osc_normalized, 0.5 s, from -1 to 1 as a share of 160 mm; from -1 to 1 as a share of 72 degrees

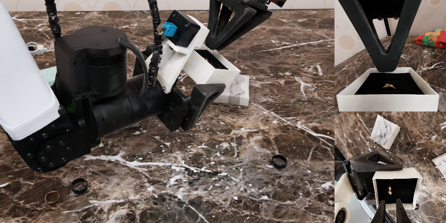R 277 -61 168, -15 46 -87, 61 -65 -45, 17. L 274 -41 111, 63 -76 -12, -77 -60 -22, 69. Camera -146 9 397, 76 0 -65, 0 -100 -1

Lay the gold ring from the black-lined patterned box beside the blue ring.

[-0.009, 0.016, -0.018, 0.005, 0.005, -0.002, 0.66, 0.000, 0.000, 0.000, 0.000, 0.000, 0.000, -0.37]
